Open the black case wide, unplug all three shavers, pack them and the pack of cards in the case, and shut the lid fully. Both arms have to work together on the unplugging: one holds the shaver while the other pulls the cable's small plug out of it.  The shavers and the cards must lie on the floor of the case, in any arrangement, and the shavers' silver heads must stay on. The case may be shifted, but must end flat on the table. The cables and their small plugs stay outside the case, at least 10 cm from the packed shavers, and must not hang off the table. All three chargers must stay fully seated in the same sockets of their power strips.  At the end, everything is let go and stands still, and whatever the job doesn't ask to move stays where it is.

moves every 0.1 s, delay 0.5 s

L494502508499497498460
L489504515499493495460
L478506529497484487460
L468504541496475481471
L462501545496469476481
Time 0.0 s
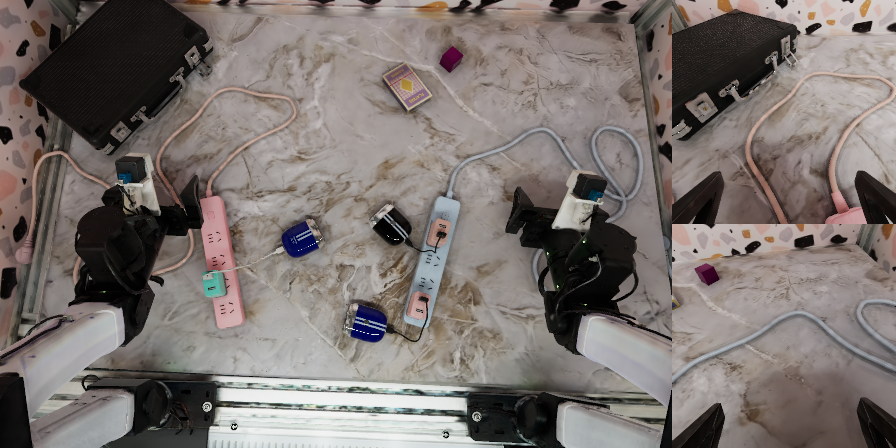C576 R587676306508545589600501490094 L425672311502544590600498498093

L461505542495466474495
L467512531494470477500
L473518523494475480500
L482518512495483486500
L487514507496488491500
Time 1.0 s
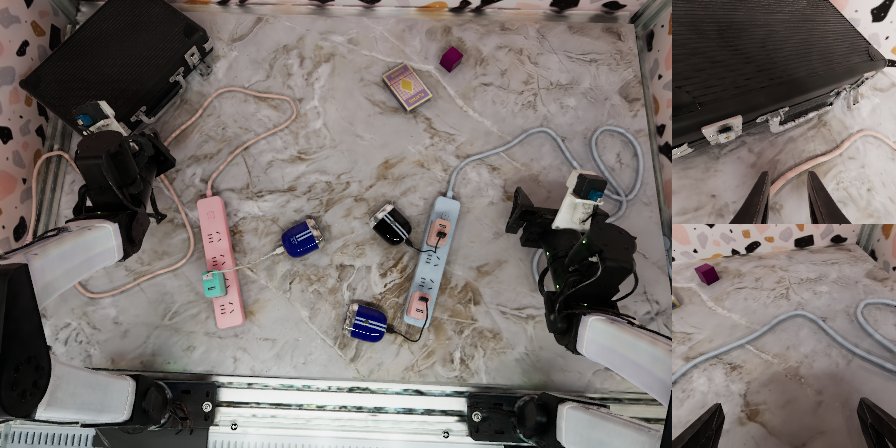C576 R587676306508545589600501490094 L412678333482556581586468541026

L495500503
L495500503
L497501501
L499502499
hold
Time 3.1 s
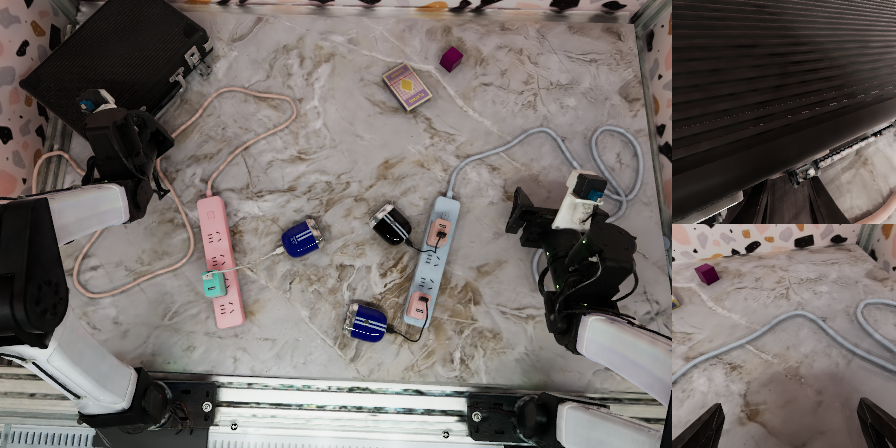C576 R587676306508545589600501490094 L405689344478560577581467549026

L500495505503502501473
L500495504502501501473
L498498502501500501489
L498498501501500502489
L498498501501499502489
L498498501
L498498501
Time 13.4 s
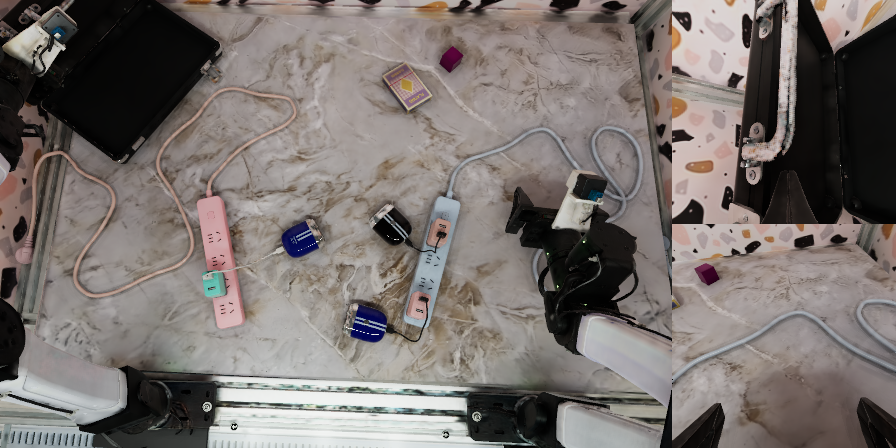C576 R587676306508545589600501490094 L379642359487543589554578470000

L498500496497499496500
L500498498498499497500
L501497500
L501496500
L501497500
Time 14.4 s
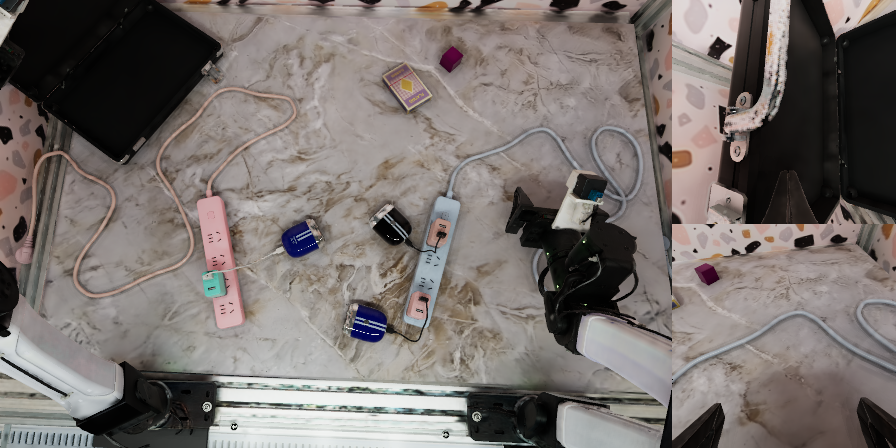C576 R587676306508545589600501490094 L369643362493558581568562462000

hold
hold
R493499507498499500489 L505488494503501502500
R485499513495498500489 L511476487504501503500
R468496531489493499493 L524474471504501502500
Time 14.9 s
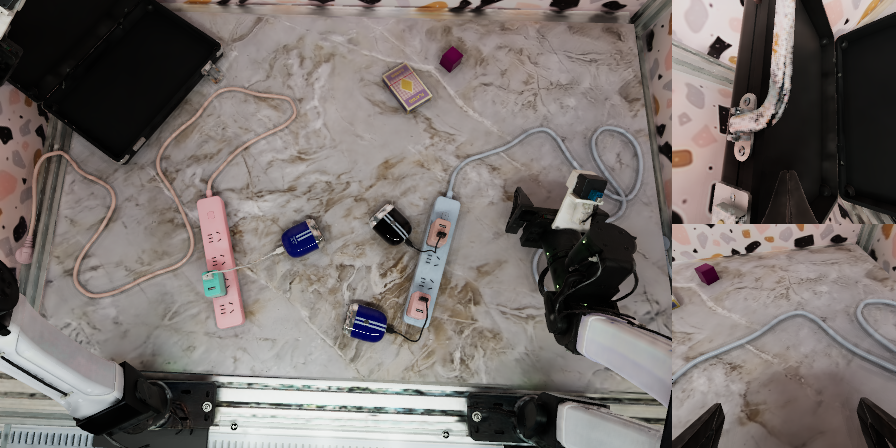C576 R587676306508545589600501490094 L369643361494559581569561461000

R454495544484489499500 L536468458504501502500
R445496550479485498500 L553466453503501501500
R442503547474482496500 L565468456503501500500
R442509541472480494500 L576482463501501499500
R440512537472477493500 L579496466
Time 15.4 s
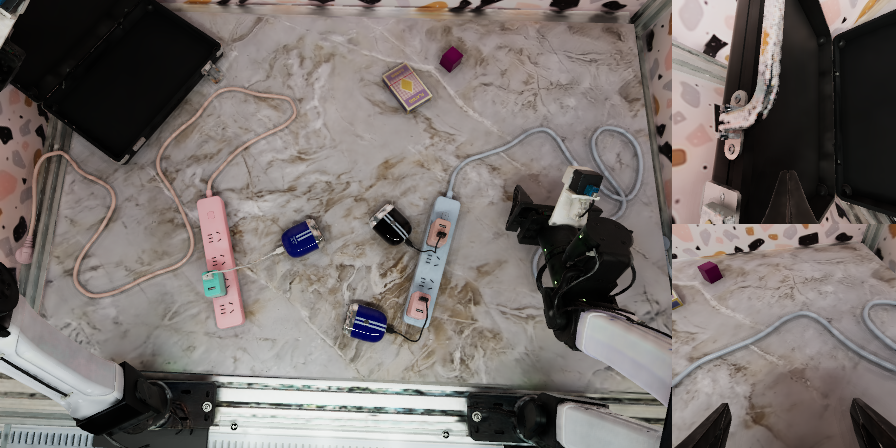C576 R584675309506547588600500493084 L370644360494560580570560460000

R438512532474474493500 L574504470499498497540
R436511531475472493500 L569505472499497496540
R441513525480472493500 L568503473499497490540
R447516520483473494500 L569501473498498485540
R461522506487478495500 L572502472496500479535
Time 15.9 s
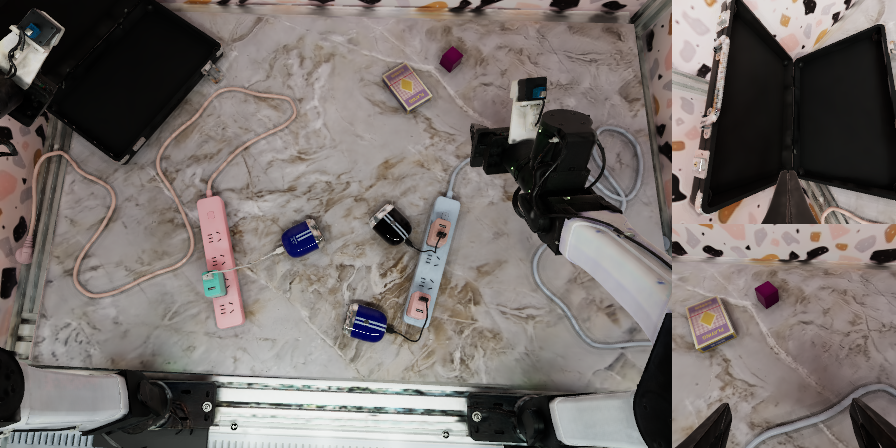C576 R563667337490560579599498514083 L393636342498560580569559457000

R473524500490482497500 L575505470493501476516
R485521492493488498500 L577511467488501474500
R490513493495492499500 L581515465485502473500
R492506495497494500500 L581514462484501474500
R492502497498496501500 L580512461484501476500
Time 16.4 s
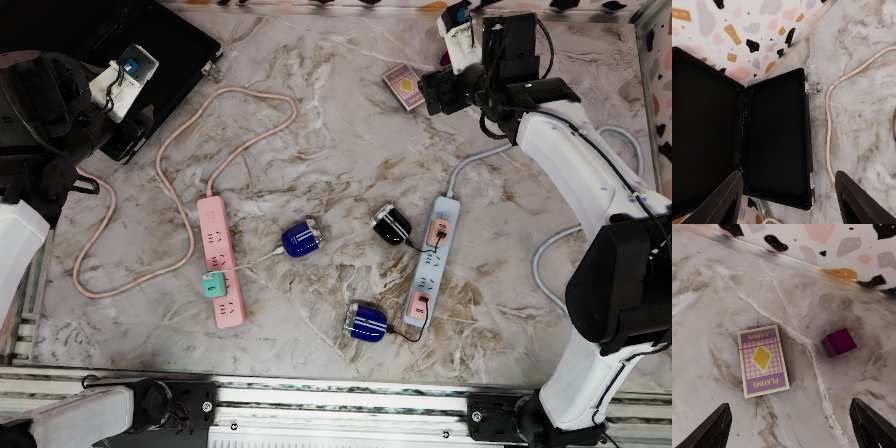C576 R541666358473574562590496544083 L425639332509563577572549451072

R493502497499496501500 L576509461487499480500
R493504497498497501500 L573506463490498484500
R494504497498497501500 L558506469494496489500
R494504497 L544503477499494493500
R496503498 L524502488501493497500
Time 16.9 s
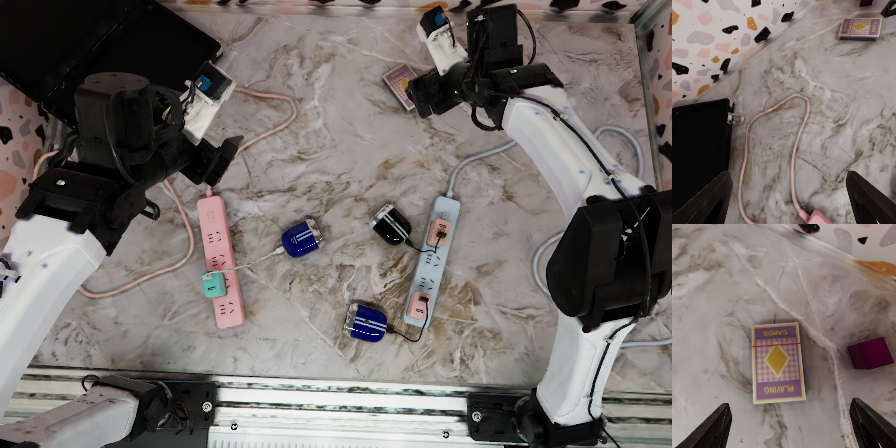C576 R537671358469578554584497553083 L457643321533567566579519442081

R497501499 L511502495502493499500
L501501500502494500500
L498503500502495501500
L497503500502497501500
L497504499
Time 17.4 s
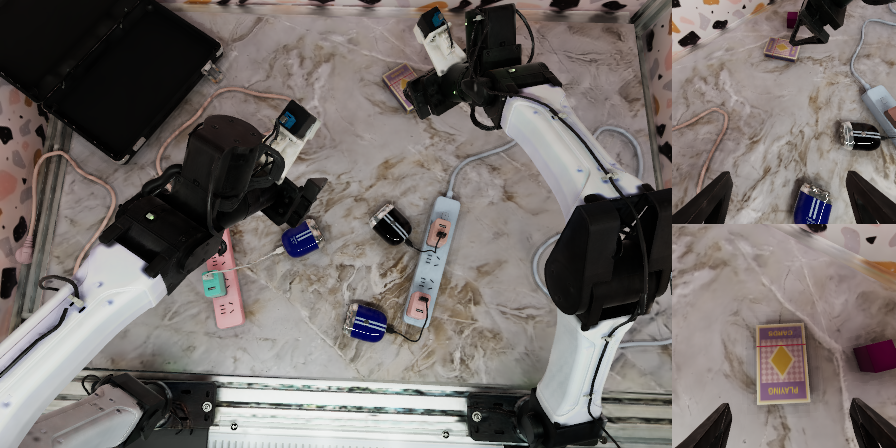C576 R536672358467579552583498555083 L486645307547568556577498437081

L497504498
L497505498
L497503498
hold
L499497499
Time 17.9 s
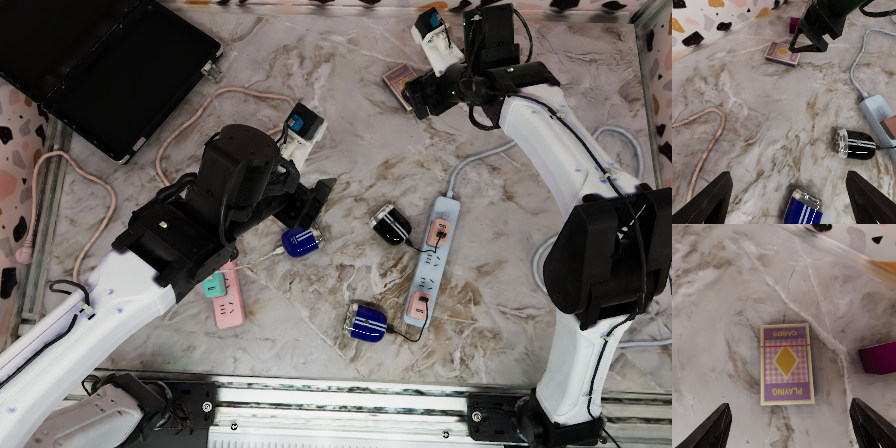C576 R535672358466579552583499556083 L487644307545567559580498441081

L500496499
L500496499
L500496499
L500496499
L500498499
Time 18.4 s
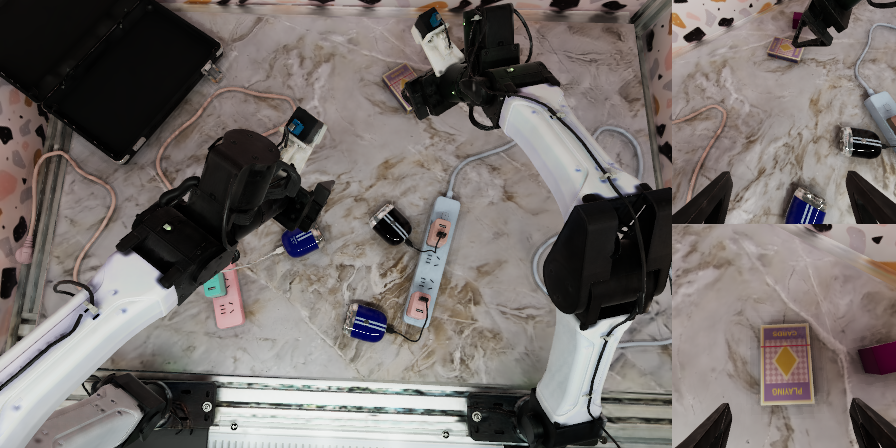C576 R535672358466579552583499556083 L487646306544567560581499442081

hold
hold
hold
hold
hold
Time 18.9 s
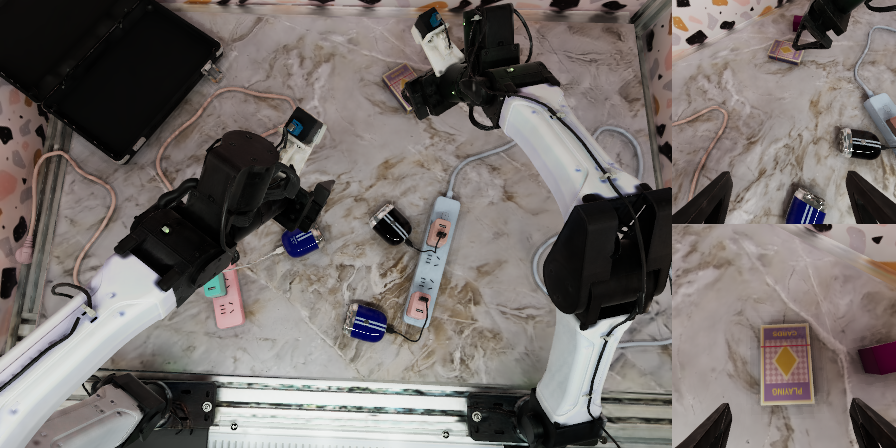C576 R535672358466579552583499556083 L487645306544567560581499442081

R498507503499500498500
R495514506497500497500
R491525510495500495500
R489534510492500494500
R491535507493500495500
R495532504494501495500
R499524500496501496500
R500516503498501498500
